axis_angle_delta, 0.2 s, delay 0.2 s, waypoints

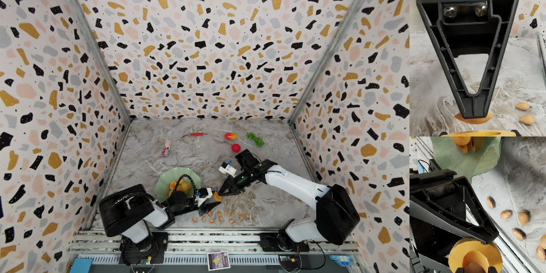R 161 -30 141, -27 76 -59, 21 -56 -80, 16. L 150 -5 118, 30 -95 -11, -95 -30 -2, 44. Camera -137 54 876, 65 -1 -76, 0 -100 1

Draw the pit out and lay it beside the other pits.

right position: 0.0 -2.6 0.8; rotation: -0.69 -0.30 0.66 0.6; gripper: 1.4
left position: -0.1 0.1 -0.2; rotation: 0.98 0.12 -0.15 0.4; gripper: 4.2
